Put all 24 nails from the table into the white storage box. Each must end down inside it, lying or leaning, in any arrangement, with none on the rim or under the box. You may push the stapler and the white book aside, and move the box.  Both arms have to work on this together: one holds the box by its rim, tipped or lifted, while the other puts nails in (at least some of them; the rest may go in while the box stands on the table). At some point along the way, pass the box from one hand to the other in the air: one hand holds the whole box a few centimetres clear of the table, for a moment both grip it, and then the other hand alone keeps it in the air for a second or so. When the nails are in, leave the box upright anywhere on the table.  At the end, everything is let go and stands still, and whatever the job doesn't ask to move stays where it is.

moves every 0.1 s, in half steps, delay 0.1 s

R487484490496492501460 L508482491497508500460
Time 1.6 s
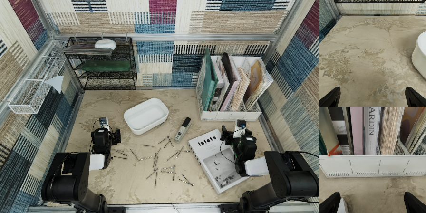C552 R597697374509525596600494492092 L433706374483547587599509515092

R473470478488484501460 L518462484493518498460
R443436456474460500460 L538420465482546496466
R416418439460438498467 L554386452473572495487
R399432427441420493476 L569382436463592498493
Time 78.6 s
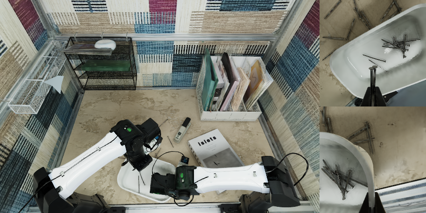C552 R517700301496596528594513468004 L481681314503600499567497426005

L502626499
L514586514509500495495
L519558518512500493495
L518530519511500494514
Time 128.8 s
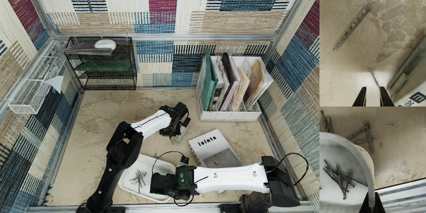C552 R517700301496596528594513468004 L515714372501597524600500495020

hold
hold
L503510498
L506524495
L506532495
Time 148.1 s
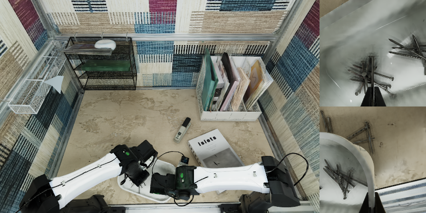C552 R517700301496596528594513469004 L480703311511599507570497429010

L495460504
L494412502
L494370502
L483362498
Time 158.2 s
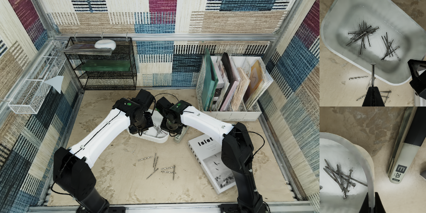C552 R516700369496596527594513468005 L483678361510594532595482524002

L493590615518482481498
L502600590518490484498
L505598578516494488498
L509564569517496489498
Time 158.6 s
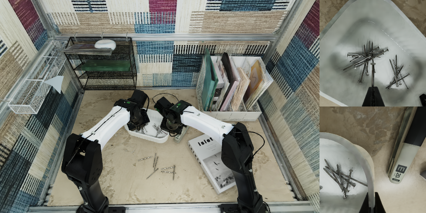C552 R516700369496596527594513468005 L479694374512594533592477532002

L509538559518498491498
L510512545517500492526
L508502532514500492526
L510480510511500494518
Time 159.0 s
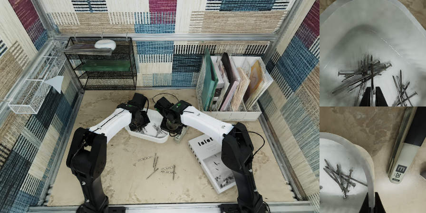C552 R516700369496596527594513468005 L480702379514592536591474533017

L511462489508500497500
L523414451506500498500
L531370420508498497500
L544364381514510504500
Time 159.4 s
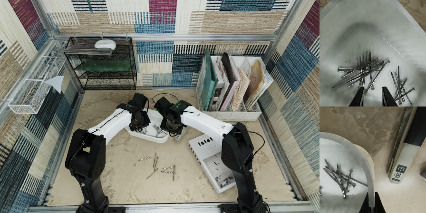C552 R516700369496596527594513468005 L481698376515592536591473531026

L545382360518518514500
L539456352521532527500
L528528351521542540500
L516598378527546545500
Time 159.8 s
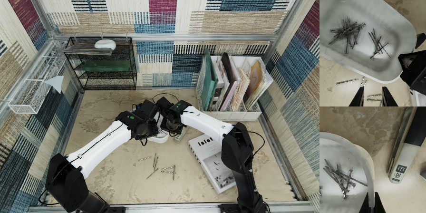C552 R516700369496596527594513468005 L492682352517590541596476512026

L516624411538550542500
L517618454543538525500
L526598485543528509500
L534554517538512493500
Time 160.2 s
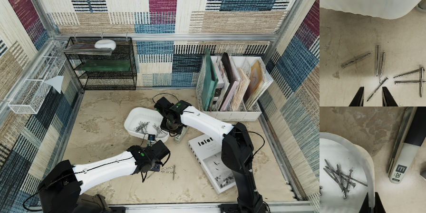C552 R516700369496596527594513468005 L492707329506591542598501482026

L535530531531502488500
L530504538523498487500
L522492531519496488500
L516488523514498492500
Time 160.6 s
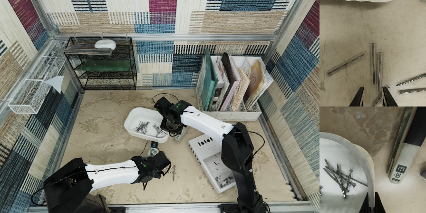C552 R516700369496596527594513468005 L494715330510586550597502478026

L509490518512498496500
L504492515510496497500
L503494513509496498500
L500496510507498499500
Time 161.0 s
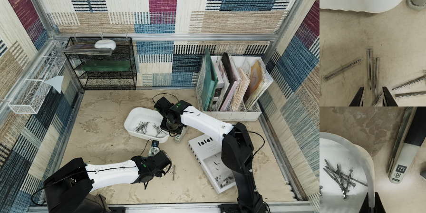C552 R516700369496596527594513468005 L495714331511585552598500478026

L501498507
hold
hold
hold
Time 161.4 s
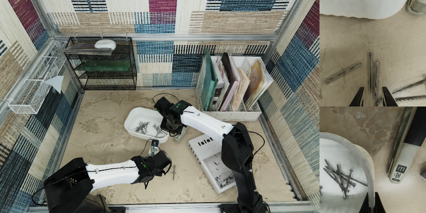C552 R516700369496596527594513468005 L496713333511583555598501479026

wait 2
L503514500
L504528505
L504536505
L504532505
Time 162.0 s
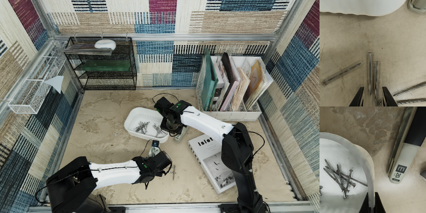C552 R516700369496596527594513468005 L496716333510583554598502479026

L508522504
L511516504502500493500
L508516504501500494500
L507516502
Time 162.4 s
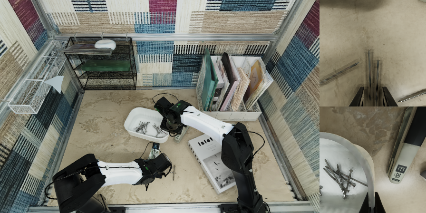C552 R516700369496596527594513468005 L496720333510583554598502478026

L504518499
L500524497
L495526494
L493526488494502502500
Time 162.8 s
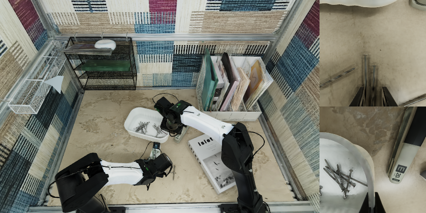C552 R516700369496596527594513468005 L498721334513581558598500479026

L490526485490502503473
L488526481488502504473
L491526482488504504489
L491526479485504504500
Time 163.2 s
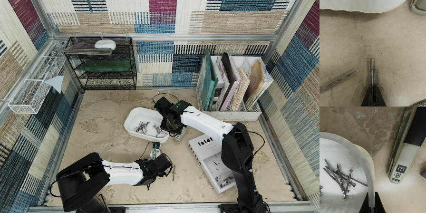C552 R516700369496596527594513468005 L498721336512579560598500480005

L491526479487504503500
L491526479485504504500
L491526479485504504496
L491526479485504504496
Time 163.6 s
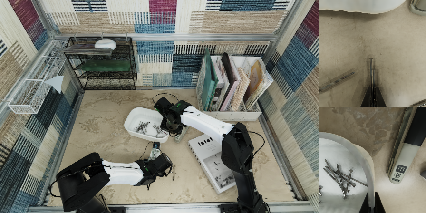C552 R516700369496596527594513468005 L498721336513579560598500480005

L491526479485504504496
L490526480485504504496
L490526480485504504496
L490526480485504504496
L490526477487504506496
L490526477487504506496
L488500479487504506496
L488474479487504506496
L491442479487504506496
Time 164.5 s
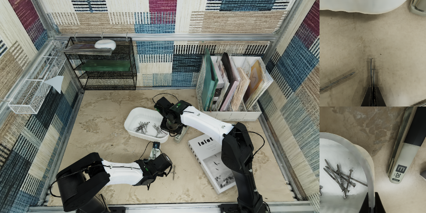C552 R516700369496596527594513468005 L498721336513579560598500479005

L495414484490502503496
L503406495
L503416498
L498458494
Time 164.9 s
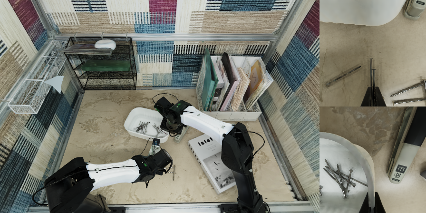C552 R516700369496596527594513468005 L497711334511582556598501478005

L495488494
L500492497
L504490499
L504490499
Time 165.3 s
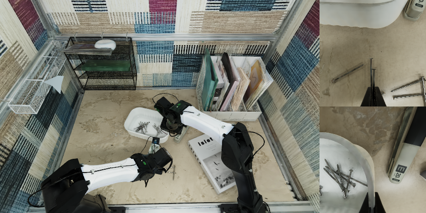C552 R516700369496596527594513468005 L496709333510583555597503478005

L506490501
L504490499
L504490499
L506490501
L506490501
L504490502
L504488502
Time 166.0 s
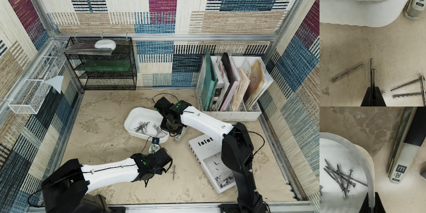C552 R516700369496596527594513468005 L496709333510583554598502478005

L505490503
L504494502
L504496502
L504496502
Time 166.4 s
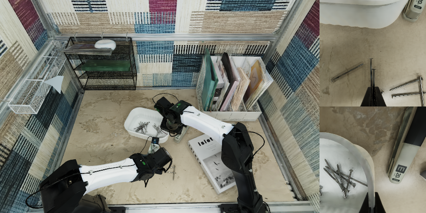C552 R516700369496596527594513468005 L496708333511583555598501479005

L504496502
hold
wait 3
L504480492
L508458484497500500496
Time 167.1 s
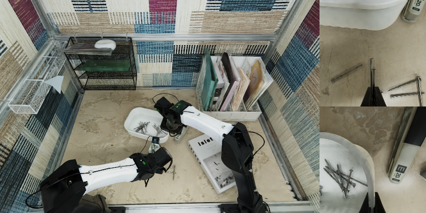C552 R516700369496596527594513468005 L496707333511583555598501479004

L514408463495496497496
L513368449491492495496
L505358448486490496496
L486372453481486502496
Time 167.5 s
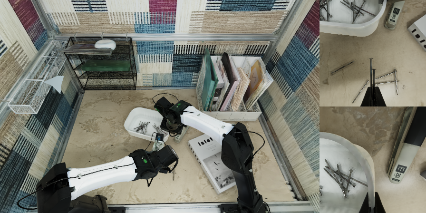C552 R516700369496596527594513468005 L503690329518582554597494477004

L451428506477486510496
L430472553476488511496
L415512605473490511496
L419524633475496507496
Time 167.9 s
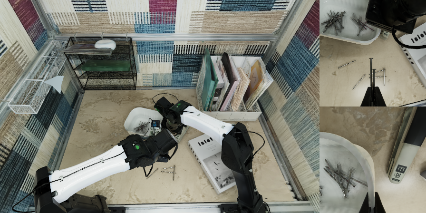C552 R516700369496596527594513468005 L502673330518584551598487485004

L438522645478506502496
L449516649483512498496
L456514651490518497496
L457516653495520497496
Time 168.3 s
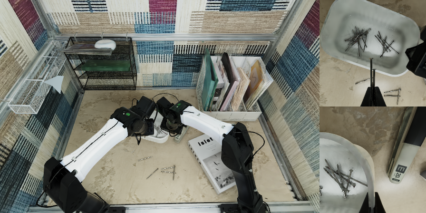C552 R516700369496596527594513468005 L485675358511590542599489499004

L470558618498520497496
L482600588500518497496
L498630542499516498496
L507642522500514497496
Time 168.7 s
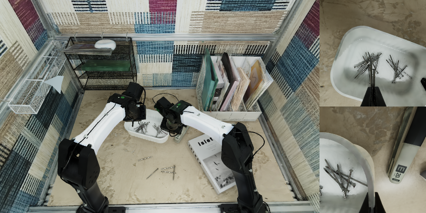C552 R516700369496596527594513468005 L477683376512591540599488496004

L511614517503510498496
L510580520508508497496
L511540524509506495514
L508524519508504497513
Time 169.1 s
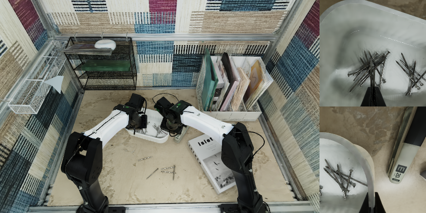C552 R516700369496596527594513468005 L478699376514592538599488493005

L500506500502506499510
L494492479496510501500
L481454444485530507500
L470412417476546511500
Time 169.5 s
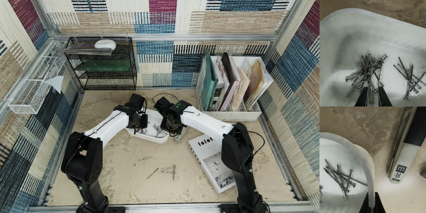C552 R516700369496596527594513468005 L478698376515591539599488490016

L464376393470566516500
L464366376465578523500
L481414337456588532500
L496460304450590540500
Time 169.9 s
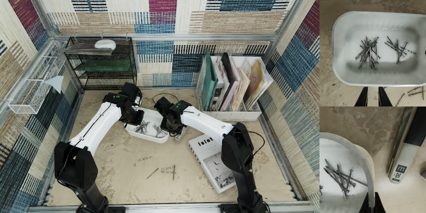C552 R516700369496596527594513468005 L475677367517594528593494464016

L518518293451584541500
L532544307460576539500
L535590350472548529500
L540620392485524520500
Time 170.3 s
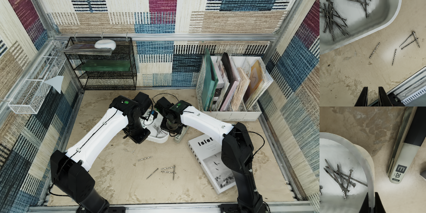C552 R516700369496596527594513468005 L481677338508600503570497429016

L547640427493506511500
L560642450
L557628473508492497500
L550622486508490497500
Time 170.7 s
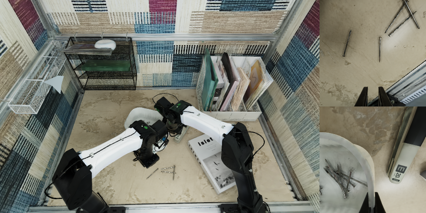C552 R516700369496596527594513468005 L488697322500600496562497422016

L530598502506490498500
L516576508504492499500
L506544508504494499500
L500528503
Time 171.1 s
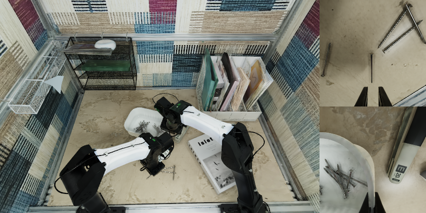C552 R516700369496596527594513468005 L493710321501600498565498424016

L493522498
L488522494497498505500
L485522491495500507500
L485520491495500507500
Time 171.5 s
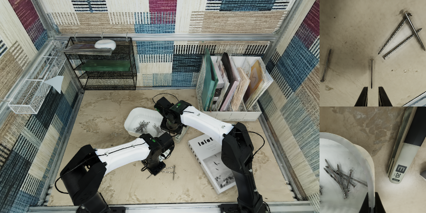C552 R516700369496596527594513468005 L495711322503600500565498424016

L491512495497500505500
L494504499
hold
hold
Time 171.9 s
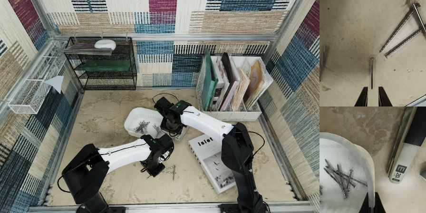C552 R516700369496596527594513468005 L493713321501600499565498424016

hold
L500518500
L501538502500498500500
L500544500
L501540502
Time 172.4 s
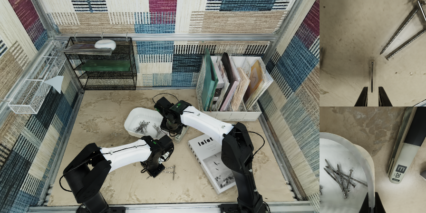C552 R516700369496596527594513468005 L493716321500600498566498424016

L507526505
L508520507
L507518505
L504518505
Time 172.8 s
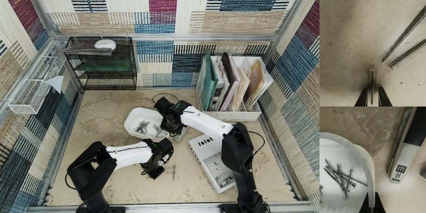C552 R516700369496596527594513468005 L493721321500600498566498424016

L501516502502500499483
L501516502500500500483
L502518499500500500494
L502518496
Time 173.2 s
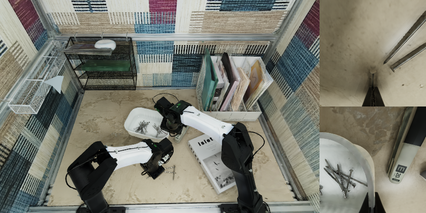C552 R516700369496596527594513468005 L493721321500600499566499424002

L500486497
L502454499
L502416499
L504382502
L504406502
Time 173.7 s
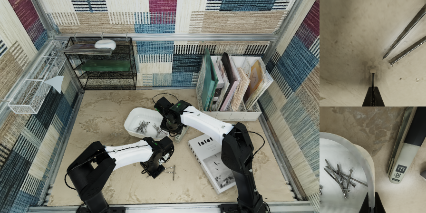C552 R516700369496596527594513468005 L493719321499600498566499424002

L495450494
L487488487
L489496489
L493496491
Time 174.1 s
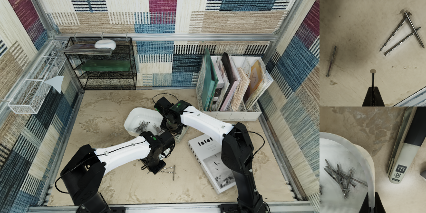C552 R516700369496596527594513468005 L494708323501600500566499425002

L494496492
L495496494
L495496494
L496496495
L498496497
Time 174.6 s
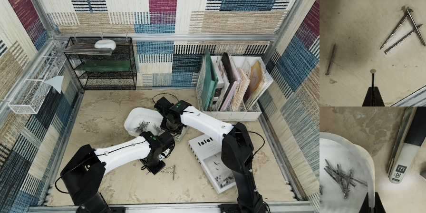C552 R516700369496596527594513468005 L494708322500600499566499425002

L500496497
L502496499
L503496500
L503496500
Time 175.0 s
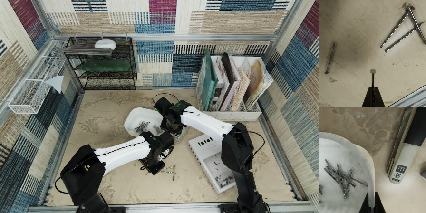C552 R516700369496596527594513468005 L493708322500600499566499425002

hold
hold
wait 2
L501476502500494497498
L501452502501490494498
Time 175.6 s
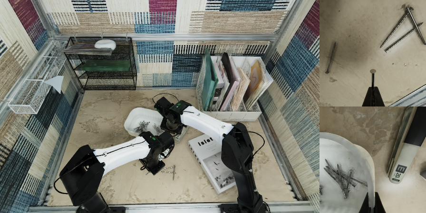C552 R516700369496596527594513468005 L493708322500600499566499425002

L502398503508466484498
L508352507512444473498
L500350536517426466498
L487372564517414466498
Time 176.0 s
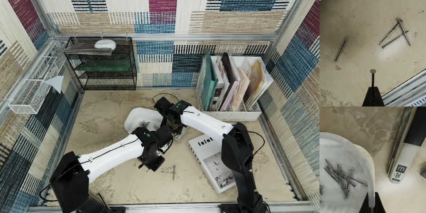C552 R516700369496596527594513468005 L494692323509599506577497436002

L468436612518404471498
L464478645521400471498
L466496674527406473498
L471498693535414477498
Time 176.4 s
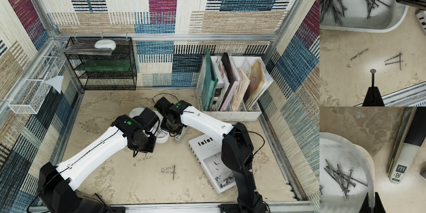C552 R516700369496596527594513468005 L488680338518596521597487479002

L474500703529444485498
L476492709524468489498
L480510691519488492498
L485538659516500495498
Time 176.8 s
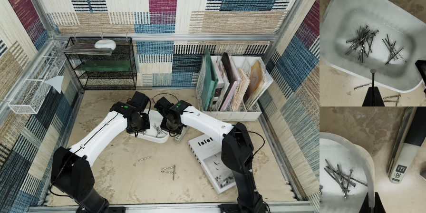C552 R516700369496596527594513468005 L481682366514593535598482510002

L499582595509508498498
L510604558509510498498
L514588537510508497498
L513570530510506497498
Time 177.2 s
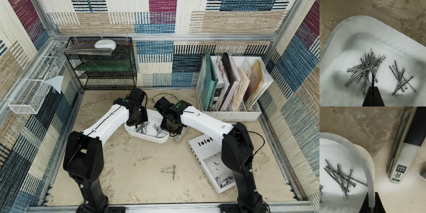C552 R516700369496596527594513468005 L478695378513592536598482511002

L513536536512506496516
L512518534512506496516
L511494511509504498512
L509480488504504499500
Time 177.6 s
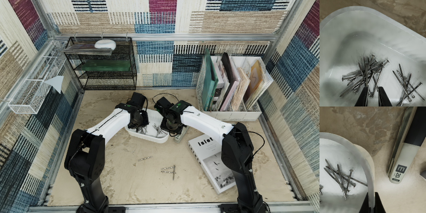C552 R516700369496596527594513468005 L479700379515591538598481509016

L508440443
L507398408
L517372380506502498500
L517372367
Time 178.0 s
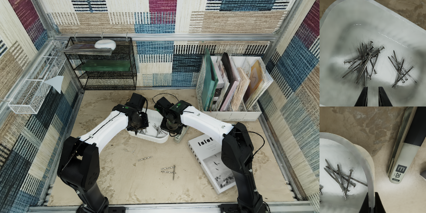C552 R516700369496596527594513468005 L481690370517591539598479507016

L533424354
L550468346493494508500
L567512348491494512500
L574534358490494513500
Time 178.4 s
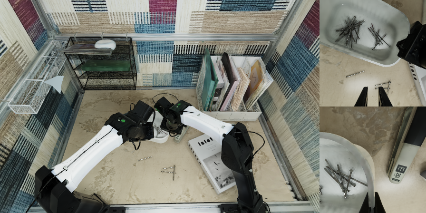C552 R516700369496596527594513468005 L490674345521589540597477500016

L576572392489500521500
L580600424487508526500
L586634448486514534500
L593648457486522534500
